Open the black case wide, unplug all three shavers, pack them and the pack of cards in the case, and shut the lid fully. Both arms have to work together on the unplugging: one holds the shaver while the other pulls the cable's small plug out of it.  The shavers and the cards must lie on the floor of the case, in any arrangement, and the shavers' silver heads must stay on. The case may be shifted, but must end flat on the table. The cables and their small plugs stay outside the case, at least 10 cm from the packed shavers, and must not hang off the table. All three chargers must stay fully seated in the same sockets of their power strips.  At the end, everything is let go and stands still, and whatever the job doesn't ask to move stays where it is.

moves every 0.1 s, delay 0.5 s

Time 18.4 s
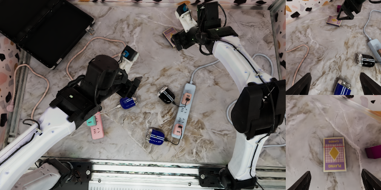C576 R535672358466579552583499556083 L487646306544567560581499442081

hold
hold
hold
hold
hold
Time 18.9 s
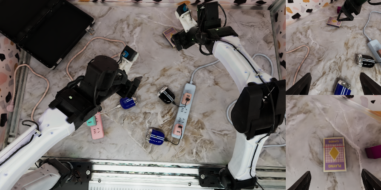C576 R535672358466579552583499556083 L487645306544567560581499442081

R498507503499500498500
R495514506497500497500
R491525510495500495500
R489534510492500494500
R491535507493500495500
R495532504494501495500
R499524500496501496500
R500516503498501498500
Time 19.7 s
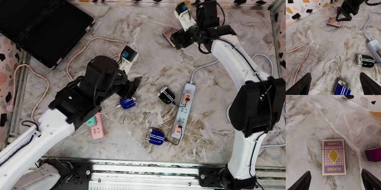C576 R534673360466579551583499556083 L487645306544567560581499442081

R500508502
R500504502
hold
hold
hold
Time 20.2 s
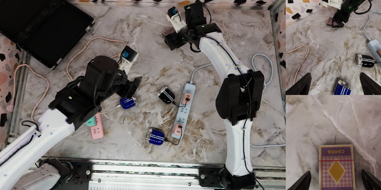C576 R530686364469584545582499557083 L487645306544567560581499442081

R501502499
R501502499
hold
R500502499499501499460
R500502499499501499460
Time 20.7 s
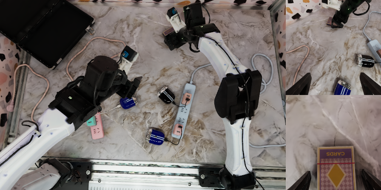C576 R530687364470584545582499557083 L487645306544567560581499442081

R500501499499501500476
R500501499500500500485
R501501499500500500485
R501501499500500500485
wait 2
R500495499
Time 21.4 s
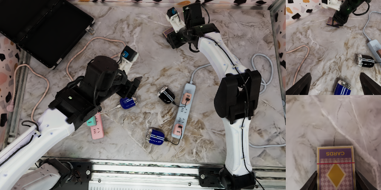C576 R530687364471584546583498556057 L487645306544567560581499442081

R500490499
R501469499502500500490
R501449499503500501490
R501455498502500500490
R500462499501500500490
R499465502503500501490
R498467504505499502490
R498471505505499502490
R498471505505499502490
R498471505505499502490
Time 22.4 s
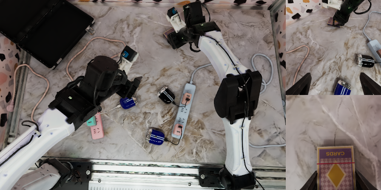C576 R531686363472586542583499556057 L487645306544567560581499442081

R497470506506499502490
R497470507506499502490
R497470508507499502490
R497472507506500502490
R498478505505500502490
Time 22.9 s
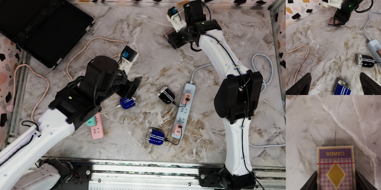C576 R531685362472587541583500556057 L487645306544567560581499442081

R498488504503500501490
R499499501
R499506500
R499508499
R500508499
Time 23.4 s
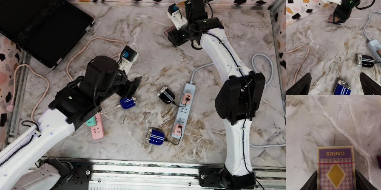C576 R531679363472585544583499556057 L487645306544567560581499442081

R500508499
R500508499
R500508499
R500508499
R500508499
R500508499
R500508499
R500507499
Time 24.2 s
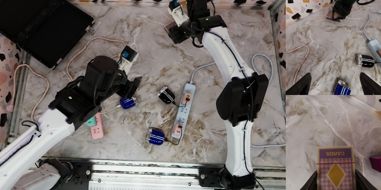C576 R530675364471584546583498556057 L487645306544567560581499442081

R500507499
R500507499
R500505499
R500502499
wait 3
R499486499502504501490
R497473498504509502490
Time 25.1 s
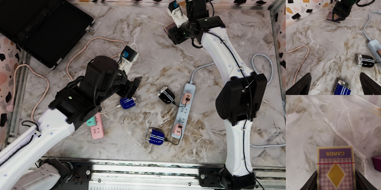C576 R530677364471584545583498556057 L487645306544567560581499442081

R491474491503522503490
R485470486503533503490
R482476485504541503490
R482487487504545502490
R492493492504542501490
R503494497504538500490
R512500502504529500490
R517507506503521499490
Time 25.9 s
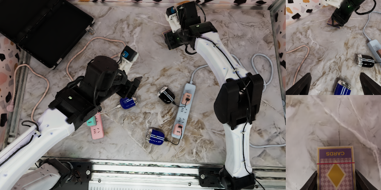C576 R526681358479587545591500542057 L487645306544567560581499442081

R517513507502514498490
R514519506502509497490
R513517505501507497490
R511512504501505497490
R510503506502505498490
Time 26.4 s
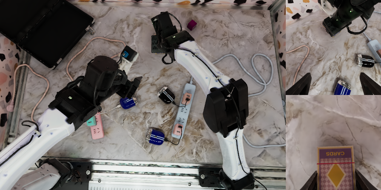C576 R517681353496586551600501506057 L487645306544567560581499442081

R510499506503504498490
R510498506503504498490
R510499505502504498490
R509499504502504498520
R508499503501503499520
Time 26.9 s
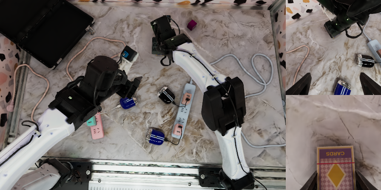C576 R518686353499586550600501500057 L487645306544567560581499442081

R505499502501502499516
R503500499
R501501497
R499501497
R499500498
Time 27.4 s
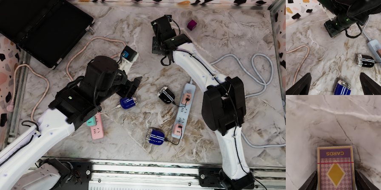C576 R520686354502585552600500497067 L487645306544567560581499442081

R498498499
R498489499
R498481499501499501500
R498463499502499502500
R498444500504499503500
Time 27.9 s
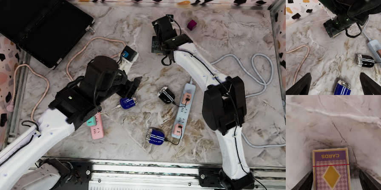C576 R521686354503585553600499496075 L487645306544567560581499442081

R498435495510498503500
R498432490515496503500
R502439470517492500500
R502450456517488497500
R499459441516483493500
R495461436516481492500
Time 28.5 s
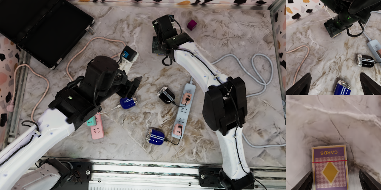C576 R522683353504586551600498496076 L487645306544567560581499442081

R495464434515479491460
R496467432514479490460
R496475430513478488471 L503503504
R496481428511477485492 L506505508499499501500
R495488426511476483495 L517514521499497501500
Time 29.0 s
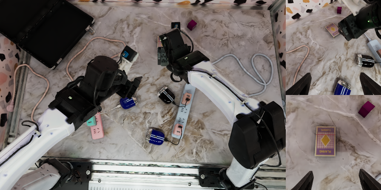C576 R525669333502580561600493506076 L487645306544567560581499442081

R495492425511476481500 L527519533499495501500
R496498423512475478500 L538521549500487501500
R497501423512475476500 L545521559501479500500
R499505423514475473500 L548520565503471499500
R500507424515475471500 L546522565503466498500
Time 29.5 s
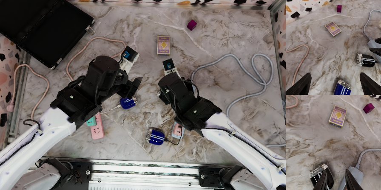C576 R523662300494573568592477533030 L487648306543568559581500441081

R501508425517476470500 L537523560504465498500
R503506427519478471500 L528525554504465498500
R506504435519483472500 L514525543504470498500
R506496442519487475500 L506525535504474498500
R506488459515494483500 L497520523503481499500
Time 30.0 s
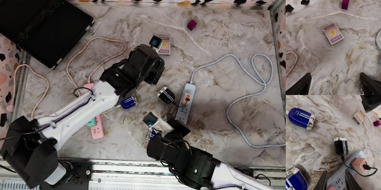C576 R515663265484567573562450560029 L506662323530573562589502455081

R509487472513497487500 L495514517502486500500
R512487489510501491500 L492507510501490500500
R512489498508502493500 L494501507501493500500
R509490502506501495500 L494500504501495501500
R506491503505500496500 L495501504501496501500
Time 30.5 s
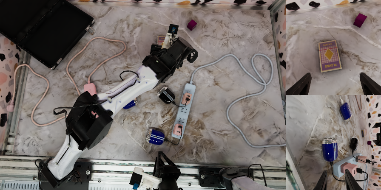C576 R510669232479560577517425564029 L522673341511568572599500485081

R504492502504500497500 L495502504501497502500
R502493502504499497500 L495502504501497501500
R502493502504499498500 L496503503
R501494501504499498500 L497503502
R501496501503499498500 L497502501
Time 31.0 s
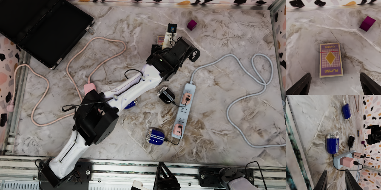C576 R511667226483557580511420559029 L521675343506568573600499493081

R501498501 L498501501
hold
hold
hold
hold
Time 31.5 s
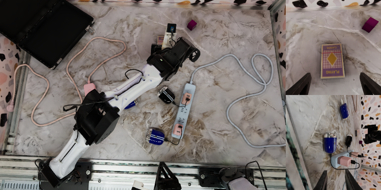C576 R512666227484555582509418557029 L521675344504567574600499495081

L498506505
L497513509499498500500
L497522516
L497529520499497500500
L497530518
L499525515
L501516511
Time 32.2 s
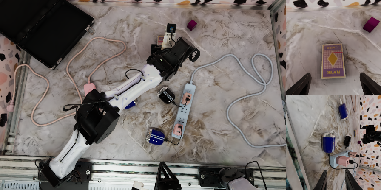C576 R512665227484554583508417556029 L520676345503567574600500496081

L504509509
L505503506
L504501503
L503501500
L503501500
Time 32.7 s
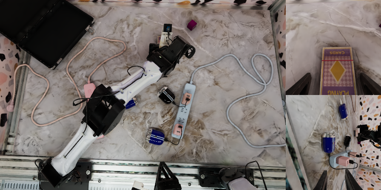C576 R512665227484554583508417556029 L518687351499568573600501500081

L503502500
L503501500
L503502500
L502501500
L502501500500501500460
L501500500500501500460
L501500501500500500477
L500500500500500500484
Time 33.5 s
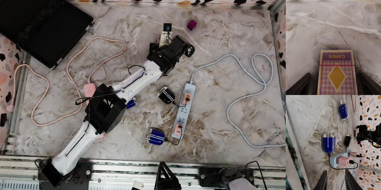C576 R512666227484554583508417556029 L519688353500567574600500501081

L500500500500500500484
L499501499500500501484
hold
hold
L500490500501500500490
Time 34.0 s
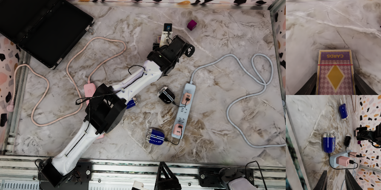C576 R512666227484554583508417556029 L520689353501568574600499499056

L500479500502500499490
L500460500503500498490
L499443499503500497490
L498453498502500499490
L499463498501500499490
L501467501
L502468502503499498490
L503467503504499497490
L503469504504499497490
L502475502504499497490
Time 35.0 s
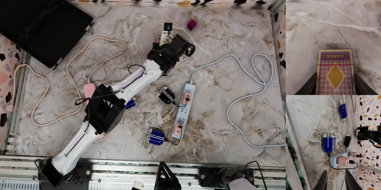C576 R512666227484554583508417556029 L519687352500569572600502499056

L502475502504499497490
L502476503504499497490
L502477503504500497490
L502478502503500497490
L502482502503500498490
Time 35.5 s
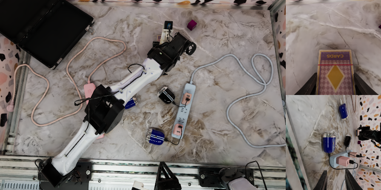C576 R512666227484554583508417556029 L518685352499570571600502499056

L501492501
hold
L500507500
L500507500
L500507500
